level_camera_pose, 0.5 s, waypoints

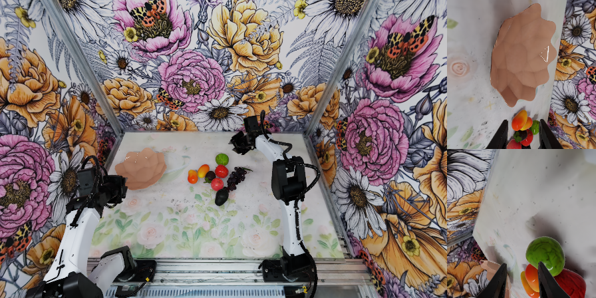R 59 776 673, -52 75 42, 52 66 -54, 35. L -391 722 416, 4 70 71, 3 -71 70, 35. Camera 893, 1 77 64, 100 -2 0
R515694418448575542552566446035 L402681354504570571503429570035

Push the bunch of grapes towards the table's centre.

R514694420445572542550569448035 L402681354504570571503429570036
